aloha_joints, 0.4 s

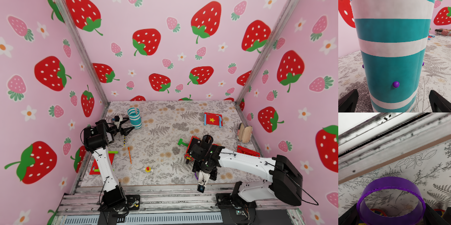R joints 54 78 47 -58 1 -104, 125 -140 55, 1 0 -100, 40 92 1, 81. L joints 22 142 73 58 84 12, 489 327 53, 48 -88 -1, -88 -48 0, 93. Camera -132 66 863, 67 -2 -74, -2 -100 1
[0.384, 2.483, 1.282, 1.006, 1.464, 0.206, 0.97, 0.942, 1.366, 0.814, -1.010, 0.019, -1.810, 0.84]

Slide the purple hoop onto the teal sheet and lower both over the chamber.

[0.333, 2.498, 1.290, 1.077, 1.400, 0.136, 0.97, 0.942, 1.366, 0.814, -1.010, 0.019, -1.810, 0.76]
